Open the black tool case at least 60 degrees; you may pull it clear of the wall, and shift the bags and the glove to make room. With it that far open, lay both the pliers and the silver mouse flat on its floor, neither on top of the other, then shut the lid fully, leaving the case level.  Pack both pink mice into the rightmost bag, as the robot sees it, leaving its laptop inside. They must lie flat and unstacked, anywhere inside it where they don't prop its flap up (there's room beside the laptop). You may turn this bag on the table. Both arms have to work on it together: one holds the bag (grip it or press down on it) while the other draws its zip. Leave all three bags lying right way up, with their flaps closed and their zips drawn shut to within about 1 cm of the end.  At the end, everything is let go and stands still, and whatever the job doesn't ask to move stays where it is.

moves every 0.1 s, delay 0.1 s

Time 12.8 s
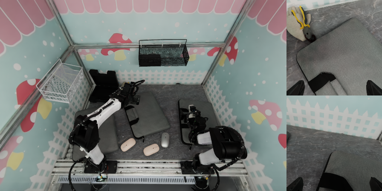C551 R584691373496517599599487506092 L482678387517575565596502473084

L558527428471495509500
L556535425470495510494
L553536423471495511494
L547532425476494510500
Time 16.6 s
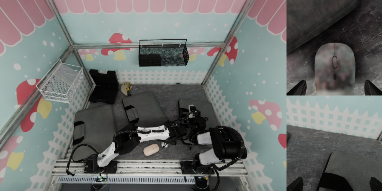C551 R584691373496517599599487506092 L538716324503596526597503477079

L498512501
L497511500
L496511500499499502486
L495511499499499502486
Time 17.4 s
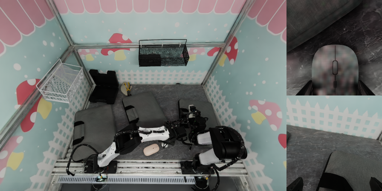C551 R584691373496517599599487506092 L538719324503596526597503478058

L499491501500499500489
L499480500500500500489
L498458502500499500479
L498437504500499499479
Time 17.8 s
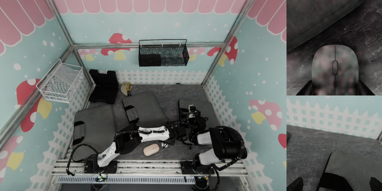C551 R584691373496517599599487506092 L537718324502597526598504478058

L486427517503491495473
L468429528505484493473
L442442544507474491473
L430453557509466488490
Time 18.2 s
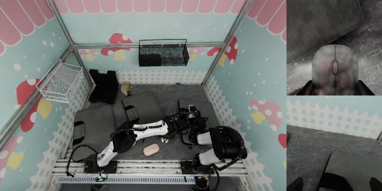C551 R584691373496517599599487506092 L531703332502596528600500492058

L426465564511462486490
L433470567514461483490
L439472567516462482490
L441470567517462481490
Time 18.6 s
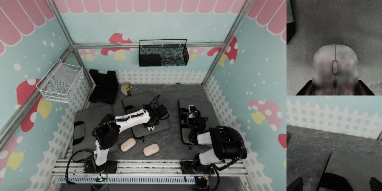C551 R584691373496517599599487506092 L507700350496594533595494529058

L441467569518462481490
L440467570518462482490
L439467570518462482490
L438468569518462483490
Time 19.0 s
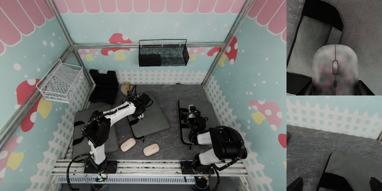C551 R584691373496517599599487506092 L485697372492591542573477565058

L437470568517464484490
L438471570517466486490
L445474570516473488490
L449479567514478490490
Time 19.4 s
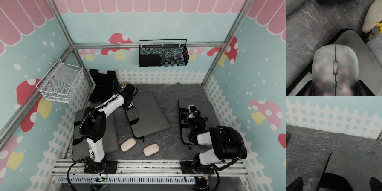C551 R584691373496517599599487506092 L459694395483586547533460585058

L455482559511486492490
L459483555510490493490
L462484553509496494490
L464485552508499495490
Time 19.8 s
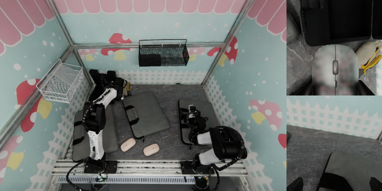C551 R584691373496517599599487506092 L443696410478585548516455588058

L464486553507502497490
L463488552505505498490
L465489547504506499490
L466491542503507499490
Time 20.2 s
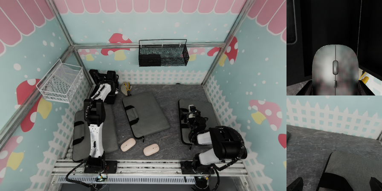C551 R584691373496517599599487506092 L427697426478583550510450586058

L476490532502507499490
L485489524501507499490
L498487513501507500490
L505485505501507500490
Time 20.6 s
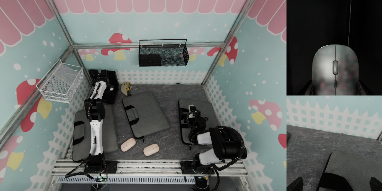C551 R584691373496517599599487506092 L416699437478583551509450586058

L509484501501507500490
L508482503503506499490
L509481505504505499490
L508480506504505500490
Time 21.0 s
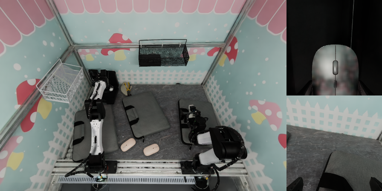C551 R584691373496517599599487506092 L416701436479585549511452587058

L507480506504504500490
L504484505504503500490
L504494502
L503499500
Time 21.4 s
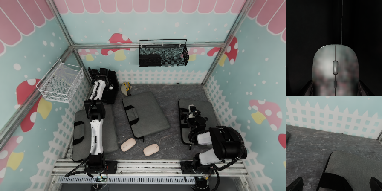C551 R584691373496517599599487506092 L417696438481583553514449585058

L502499500
hold
hold
hold
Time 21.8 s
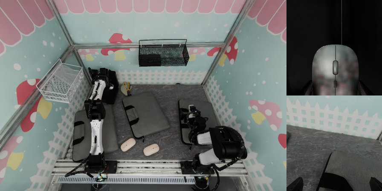C551 R584691373496517599599487506092 L417696438482583553514449585058

hold
L499497500
L499497501
L499496501
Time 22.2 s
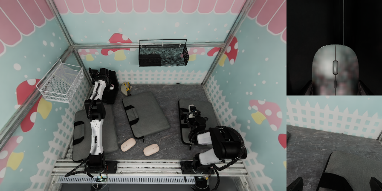C551 R584691373496517599599487506092 L417697438482584552514450585058

L499494501
L499494501
L499495501
L500494500
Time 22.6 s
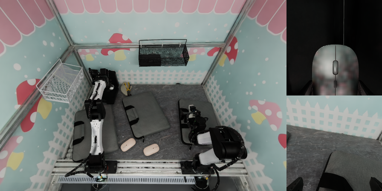C551 R584691373496517599599487506092 L417697438482583552514450585058

L500495500
L499505504502499500490
L499517508502498500490
L499532512503497500490
L499544516503496500490
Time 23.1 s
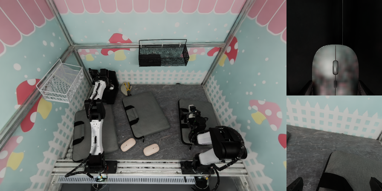C551 R584691373496517599599487506092 L417698439482582554514448584058

L499546515502496500505
L499542514502497500500
L499544511
L498549506497498500500
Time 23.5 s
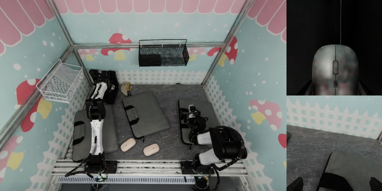C551 R584691373496517599599487506092 L418703443482579558512443581058

L498546503495498500500
L499541500495498500500
L498535499495498501514
L498531499495498501509
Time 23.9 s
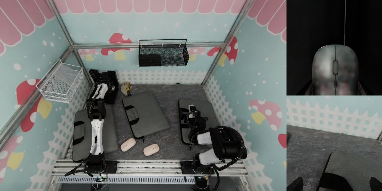C551 R584691373496517599599487506092 L418707444481579559512442581060

L499531498495498501500
L499531497495498500500
L499519495495498500500
L499503492496499500500
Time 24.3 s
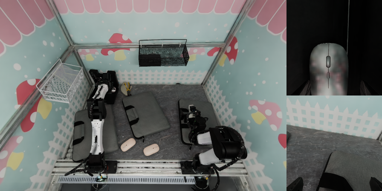C551 R584691373496517599599487506092 L417711444481580557511444582067

L498478488
L498459484
L498444472499501501500
L498428462501502502500
